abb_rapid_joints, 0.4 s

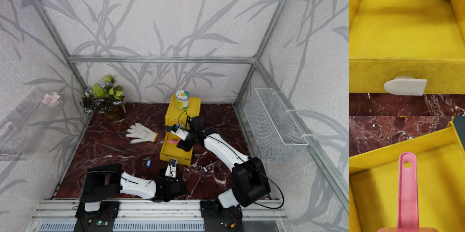R joints 24 85 60 -35 -20 -32, 307 -108 131, 29 51 -81, 87 -49 0, 49. L joints -82 112 55 -1 -57 -52, 190 -66 53, 86 -19 -48, -21 -98 0, 74. Camera -122 -65 887, 64 -1 -77, 0 -100 1
T_ROB_R: MoveAbsJ [24.1,84.8,59.6,-35.3,-20.5,-31.9], vmax, fine, tool0;
T_ROB_R: g_MoveTo 48.8;
T_ROB_L: MoveAbsJ [-81.7,111.6,55.2,-0.9,-56.8,-51.8], vmax, fine, tool0;
T_ROB_L: g_MoveTo 74.0;

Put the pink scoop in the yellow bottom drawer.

T_ROB_R: MoveAbsJ [23.8,87.0,59.3,-31.6,-21.1,-31.3], vmax, fine, tool0;
T_ROB_R: g_MoveTo 5.3;
T_ROB_L: g_MoveTo 75.3;
